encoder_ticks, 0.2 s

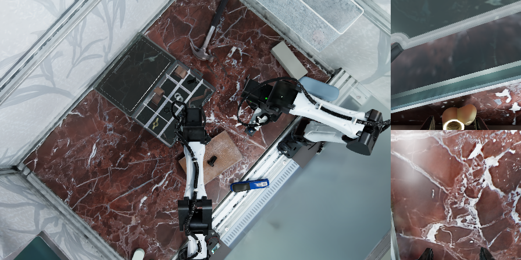R joints 17 74 61 -78 0 -80, 188 -251 136, -1 -1 -100, 99 11 -1, 40. L joints -46 130 103 -66 3 -33, 284 -4 22, -8 2 -100, -23 -97 0, 34. Camera 265 17 1157, 5 -5 -100, -74 -67 0
2242,2889,2745,1157,2053,1141,40,1527,3523,3219,1295,2077,1673,34

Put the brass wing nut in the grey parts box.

2242,2889,2746,1157,2053,1141,39,1527,3538,3221,1299,2077,1683,35
